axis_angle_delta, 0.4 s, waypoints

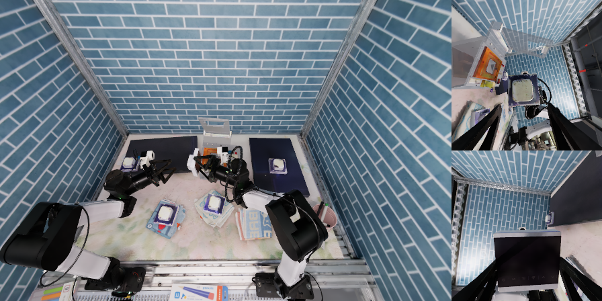R 377 27 221, 40 92 1, 14 -6 -99, 87. L 360 138 225, 54 -84 10, -19 -1 98, 72. Camera -30 -91 800, 64 1 -77, 3 -100 1

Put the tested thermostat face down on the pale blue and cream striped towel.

right position: -0.3 0.4 1.9; rotation: 0.46 -0.85 0.28 5.5; gripper: 4.7
left position: 1.2 -1.6 1.6; rotation: -0.27 -0.65 0.72 2.9; gripper: 7.2
